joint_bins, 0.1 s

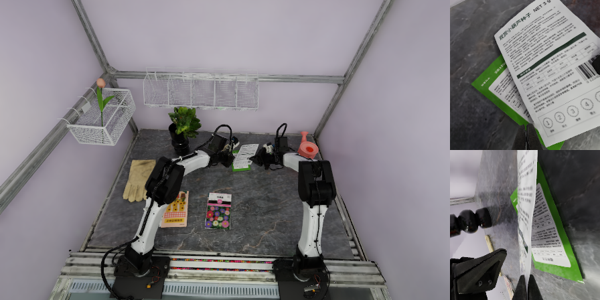R joints 5 124 83 -12 -47 49, 495 -142 68, 36 75 -55, -28 -48 -83, 2. L joints -31 133 101 -14 10 9, 503 -36 60, 49 -51 -71, -71 -71 2, 0. Camera -127 2 867, 65 0 -76, 2 -100 2

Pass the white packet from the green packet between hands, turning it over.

128 128 128 128 129 128 0 128 128 129 128 128 128 0
